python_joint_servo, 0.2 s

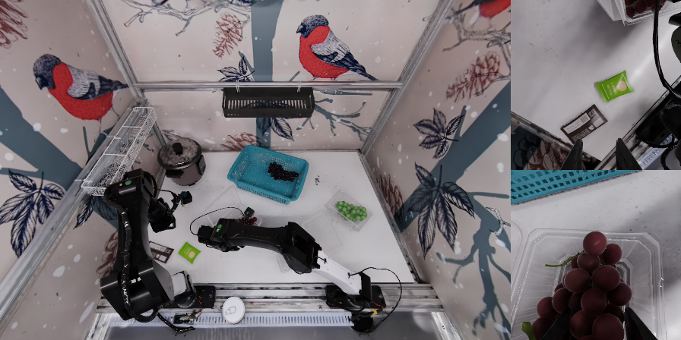R joints 73 145 126 -78 43 111, 246 104 51, 62 -28 -73, -55 -82 -15, 43. L joints 22 74 75 -89 10 77, 196 353 200, 9 -14 -99, -81 -58 0, 26. Camera -126 53 880, 64 0 -77, 0 -100 0
right.servo_j([1.281, 2.528, 2.198, -1.361, 0.747, 1.942])
right.gripper.move(0.043)
left.servo_j([0.391, 1.296, 1.316, -1.560, 0.181, 1.342])
left.gripper.move(0.026)

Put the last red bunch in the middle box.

right.servo_j([1.281, 2.540, 2.205, -1.373, 0.743, 1.940])
right.gripper.move(0.045)
